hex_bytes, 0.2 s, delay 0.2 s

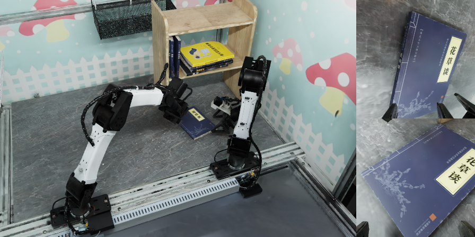R 178 980 1095, -80 59 10, 14 2 99, 92. L 29 943 1089, 32 83 45, 55 -55 63, 38. Camera 1018, 1 66 75, 100 -1 0

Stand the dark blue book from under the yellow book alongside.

7F07FE7FF8067E67FC0008127E981C8107FF7F194E
